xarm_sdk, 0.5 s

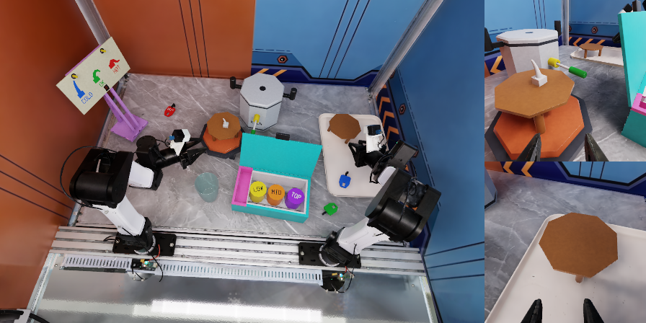R 384 -416 99, 84 27 -47, 31 -95 0, 33. L 326 149 125, 52 -85 -10, -85 -52 -1, 39. Camera -141 -9 913, 46 1 -89, 6 -100 2
right.set_servo_cartesian([383.7, -416.0, 98.6, 179.5, -61.6, 18.8])
right.set_gripper_position(305)
left.set_servo_cartesian([326.4, 148.8, 125.3, -175.0, -84.2, -63.6])
left.set_gripper_position(359)

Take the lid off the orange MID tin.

right.set_servo_cartesian([335.3, -334.6, 197.2, 175.1, -45.5, 28.3])
right.set_gripper_position(727)
left.set_servo_cartesian([326.4, 148.8, 125.3, -175.2, -84.1, -63.4])
left.set_gripper_position(371)
